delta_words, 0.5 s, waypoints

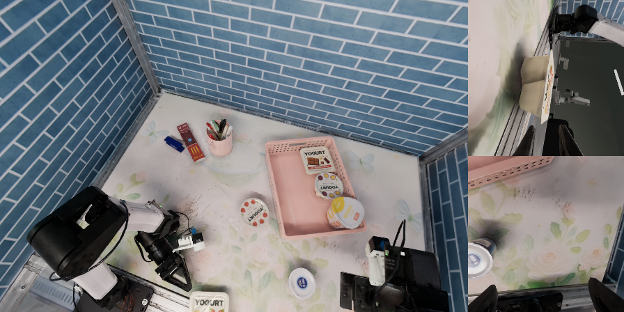R 301 576 -38, 19 97 13, 97 -16 -19, 92. L -130 694 -32, 67 19 -72, 15 -98 -12, 26. Camera 752, 0 88 47, 100 0 0

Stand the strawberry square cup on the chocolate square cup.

R open 1 L right 10 down 9 near 5 ccw 2 tipright 1 open 1
